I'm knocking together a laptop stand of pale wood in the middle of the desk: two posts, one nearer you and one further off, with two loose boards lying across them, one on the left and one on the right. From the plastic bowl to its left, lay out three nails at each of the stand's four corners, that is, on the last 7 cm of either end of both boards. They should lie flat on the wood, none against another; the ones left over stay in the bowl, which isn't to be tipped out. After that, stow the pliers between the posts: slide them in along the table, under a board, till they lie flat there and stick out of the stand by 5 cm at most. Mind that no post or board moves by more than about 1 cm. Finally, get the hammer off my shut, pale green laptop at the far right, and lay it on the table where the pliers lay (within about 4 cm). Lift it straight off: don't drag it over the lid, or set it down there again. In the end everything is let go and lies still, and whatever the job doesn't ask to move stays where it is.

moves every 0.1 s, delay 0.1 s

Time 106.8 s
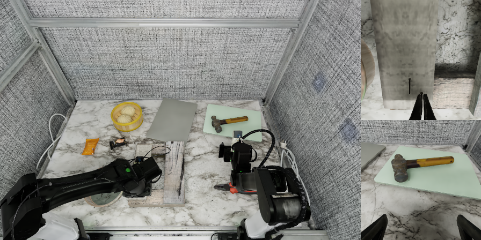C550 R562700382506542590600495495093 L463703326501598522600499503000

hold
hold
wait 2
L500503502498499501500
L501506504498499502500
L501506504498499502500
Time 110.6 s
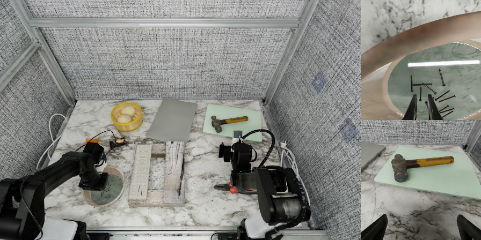C550 R562700382506542590600495495093 L416716333500600501600500495011

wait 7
L499500500
L499500499
L499503499499499500500
L499505498497499500500
L499507498496500500500
L499509498495500500500
L499509498495500501500
L499507499496499501500
L499505499
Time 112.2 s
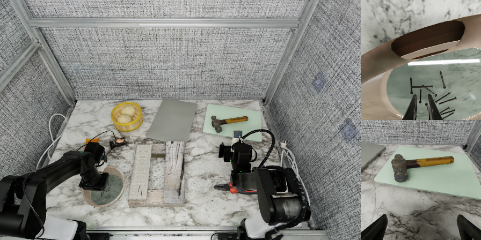C550 R562700382506542590600495495093 L416717332499600498600500495011

L499506499
L500506498497500500489
L500506498497500500489
L499506498
L498506496
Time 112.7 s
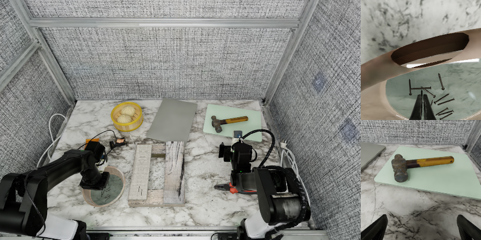C550 R562700382506542590600495495093 L416717333500600497600500495000

L498495496500500500500
L498485496
L499471497506498500500
L499457499511496500500
L499452501515494500500
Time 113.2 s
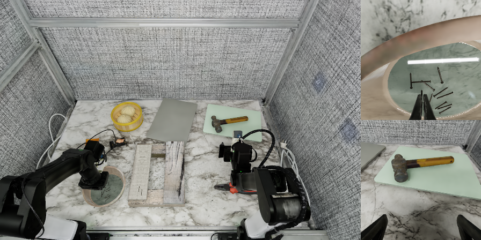C550 R562700382506542590600495495093 L416711333501600501600500496000

L498455500514494500500
L497473497507495501500
L498487496502497501500
L498495497
L499496499
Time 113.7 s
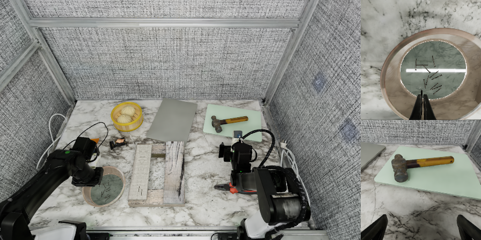C550 R562700382506542590600495495093 L416701333501599512600499502000

L499496501
L499496502
L499496502
L500497501
L500498501
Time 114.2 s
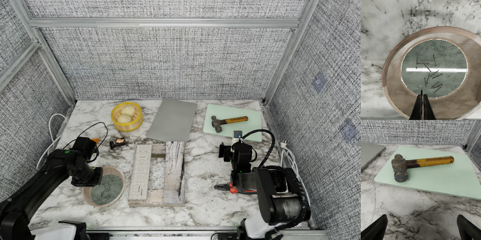C550 R562700382506542590600495495093 L415700332500599512600500502000

hold
hold
hold
hold
hold
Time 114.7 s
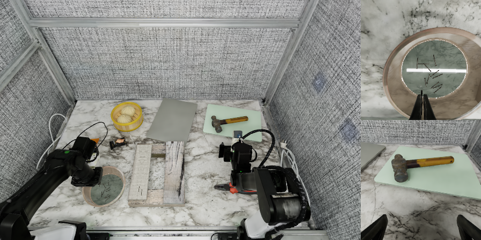C550 R562700382506542590600495495093 L415700333500599512600500502000

hold
L510499498
L520499497498500500500
L539498494496499500500
L550497491494497500500
L561499487491495500500
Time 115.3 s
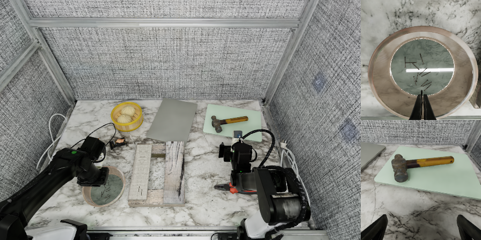C550 R562700382506542590600495495093 L424699332500599512600500497000

L565500485489493501500
L561503485489491501500
L556506486489491501500
L536516488493491500500
L521524490496492499500
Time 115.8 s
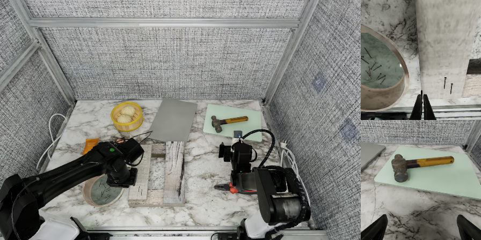C550 R562700382506542590600495495093 L451698329500600504600500496000

L507521493497493499500
L501517495497495499500
L501511496497497500500
L499511495497498500500
L498511494496499501500
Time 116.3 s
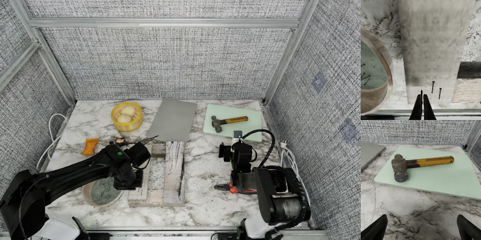C550 R562700382506542590600495495093 L455701328502600504600498502000

L497511493496500501500
L497508494496500501500
L498505496
L499503498
hold
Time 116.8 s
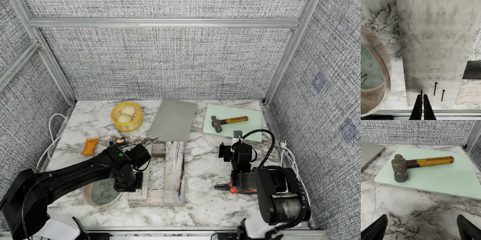C550 R562700382506542590600495495093 L454703327502600501600498502000

hold
hold
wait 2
L500503501499500502500
L501506503498500503500
L501506503498500503500
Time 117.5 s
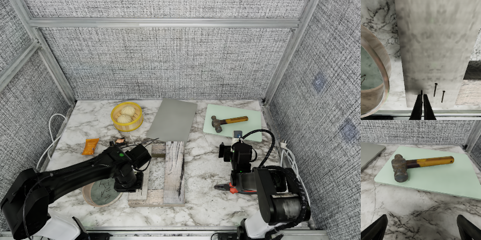C550 R562700382506542590600495495093 L454705326500600499600500502000

L502502503
L500500500500500500500
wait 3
L500500500500500500514
L500500500500500500509
L501500500500500500506
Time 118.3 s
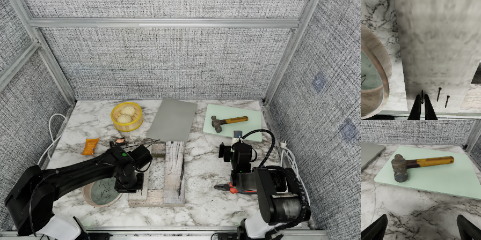C550 R562700382506542590600495495093 L453705326497600498600503503011

L503501500
L502490502
L501479503
L481473513506496500510
L460472521512492502510
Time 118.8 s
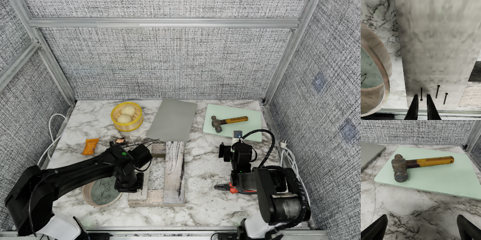C550 R562700382506542590600495495093 L454703327500600498600500503012

L435479527517487503506
L421486529521486506500
L424500529521487507500
L434509531521490507500
L458523528517496505500
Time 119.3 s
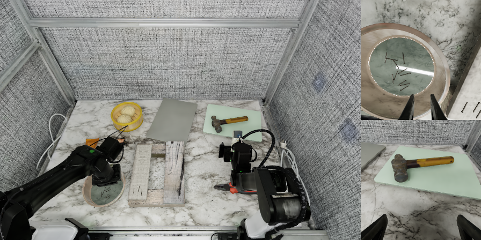C550 R562700382506542590600495495093 L427701335495599516597500526018

L477533525514500504500
L492533522512503502500
L498530522511502501500
L499514521511501501500
L499502520510500501500
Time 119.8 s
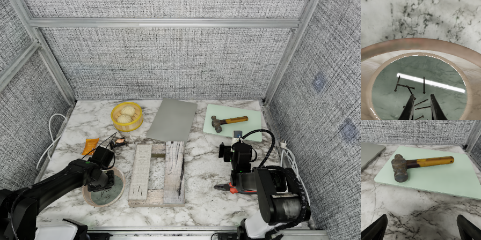C550 R562700382506542590600495495093 L422716337494597522597500526018

L498495518509500501500
L497496512506500502500
L496497508504500502500
L495497506503500503500
L496498505502500502500
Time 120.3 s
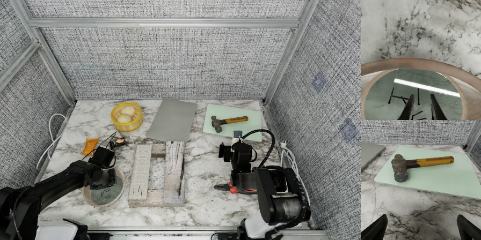C550 R562700382506542590600495495093 L423716340495596527597498526018

L497498503
L498499502
hold
hold
hold
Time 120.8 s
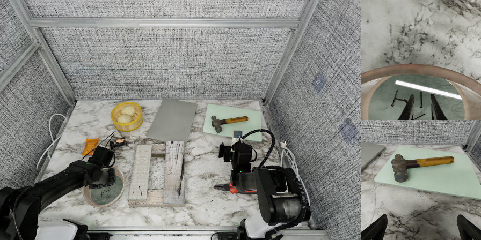C550 R562700382506542590600495495093 L422715341493596529597499526018

hold
L500502501499500500500
L500504502497499501500
L501506502497500501500
L501505502497500501500
L501506499497500501500
L500506498496500501500
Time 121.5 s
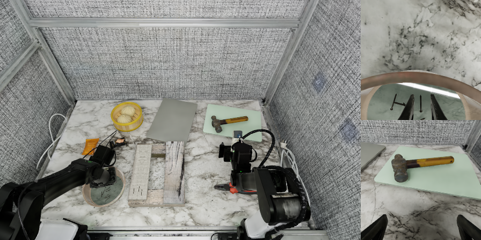C550 R562700382506542590600495495093 L422716342492596527597501526018

L500506497497500501500
L500507496497500500500
L500507496497500500482
L500507496497500500482
L499507494496500501494
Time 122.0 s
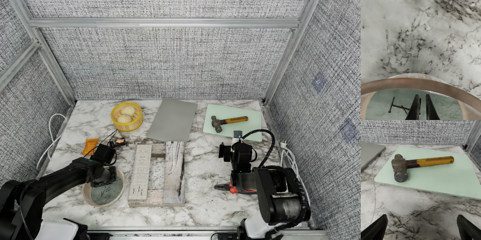C550 R562700382506542590600495495093 L422716343492596527597501526003

L499507493496500501500
L499496493497500501500
L499486493499500500500
L499471491499507500500
L500457491500514500500
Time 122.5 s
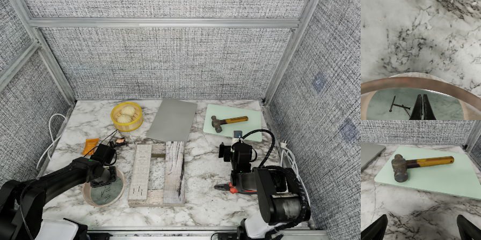C550 R562700382506542590600495495093 L421715341491597525597502525000

L502450495502520499500
L504453493500523498500
L504471490497518499500
L504485490496513499500
L505493492497507498500
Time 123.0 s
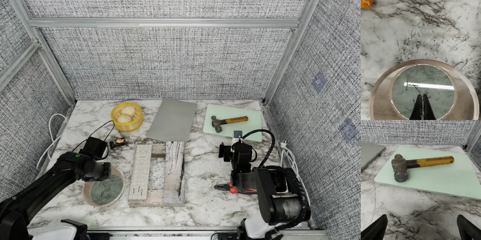C550 R562700382506542590600495495093 L421701342496596529600502507000

L505494495499504497500
L505493499501502497500
L505493500501502497500
L504493501502501497500
L503493502502501498500
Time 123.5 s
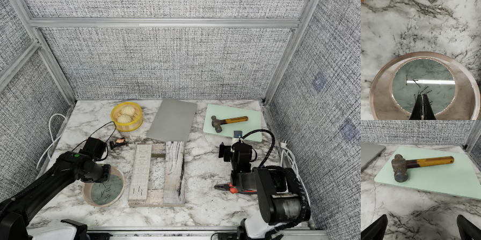C550 R562700382506542590600495495093 L422701340498597526600502502000

L502495502
L501498501
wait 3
L507500507
L514500514
L527498528
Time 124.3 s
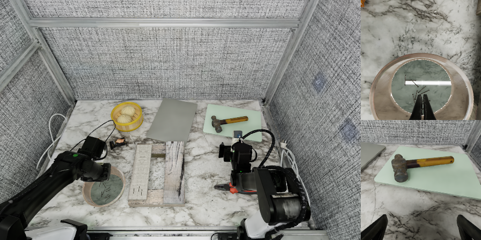C550 R562700382506542590600495495093 L423699341499596527600500501000

L538499539
L546498549
L549498554502496501500
L551497556502496501500
L551498556502496501500
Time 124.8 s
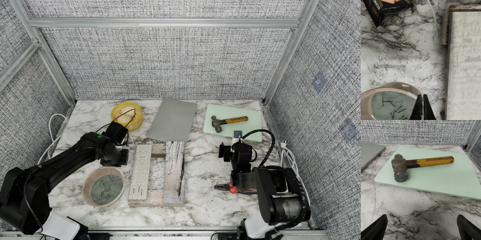C550 R562700382506542590600495495093 L442697360501596526600499499000

L546503549501496502500
L540508541499496502500
L525519524499496503500
L513528512499496503500
L502525501499497503500
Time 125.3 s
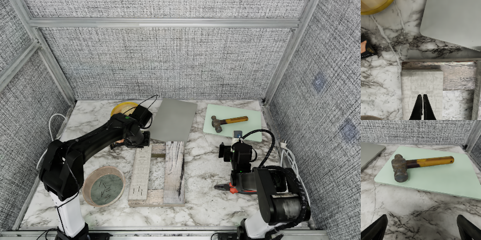C550 R562700382506542590600495495093 L458698377502596529600498500000

L500519501500498503500
L499516500500498503500
L499515499499498503500
L499515498499498503500
L498515497499499503500
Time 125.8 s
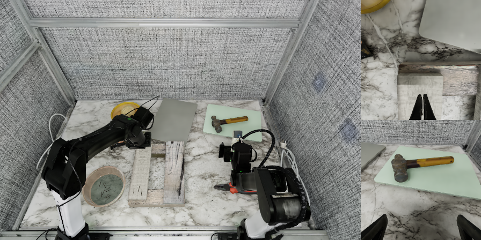C550 R562700382506542590600495495093 L458700378502595530600497502000

L499514497498499503500
L499509499
L500503501
L500498501
L501496501
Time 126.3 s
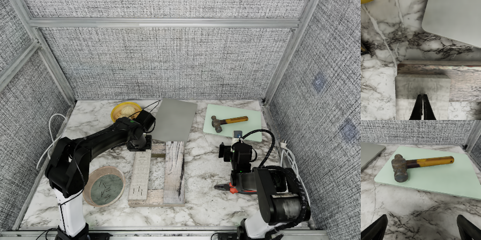C550 R562700382506542590600495495093 L457704377499596528600500502000

L501496501
L501497501
L501497501
L501497501
L501497501
L501497501
L501497501
L501498501
L500498500
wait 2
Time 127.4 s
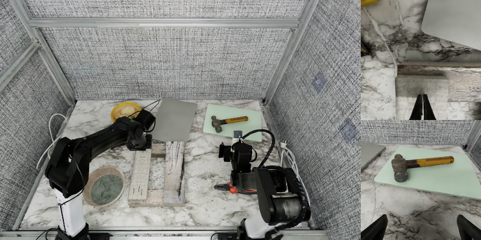C550 R562700382506542590600495495093 L458703377499596528600500503000

hold
L500501500
L501502501
L501503501
L501504501
L500505500
L500506500
L500506500499500501514
L500506500499500501509
L500506500499500501506
L500506500
L500496500
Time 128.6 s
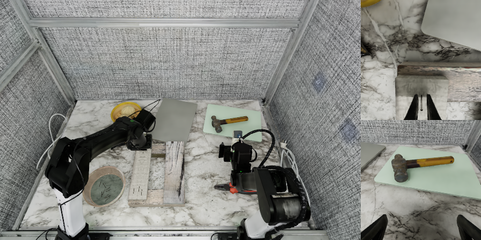C550 R562700382506542590600495495093 L458703377499596529600500503008

L499485499
L488481485497512502524
L476481471495523504524
L461488452493536506513
L453490443492544506500
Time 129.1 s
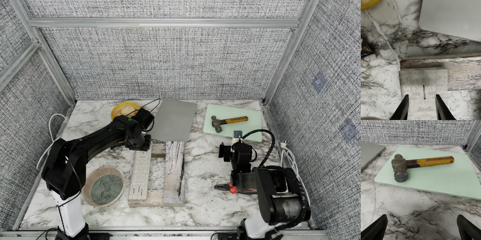C550 R562700382506542590600495495093 L454699371500597525599503486032

L450495441492549505500
L453499441492553505500
L456502440491555504500
L457503438491556504500
L457502437491556504500
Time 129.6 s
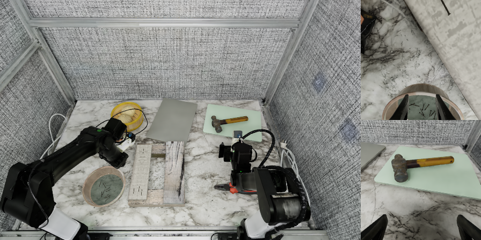C550 R562700382506542590600495495093 L433697350504599514576506435032

L457503436490557504500
L463512442490553504500
L469521447491549504500
L482536461493535503500
L490544475497522502500
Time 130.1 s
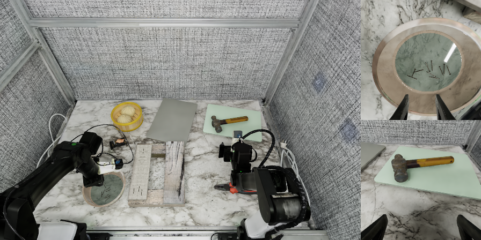C550 R562700382506542590600495495093 L418702330501600501528501404032

L497543490500512501500
L499537500503506501500
L501523505504503500500
L501513503503502499500
L501506501
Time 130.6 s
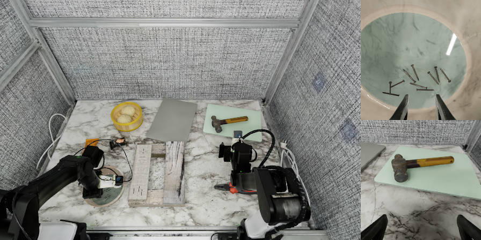C550 R562700382506542590600495495093 L416714328499600501520502402032

L501504497
L501505494
L500505493
L501504493
L501501496
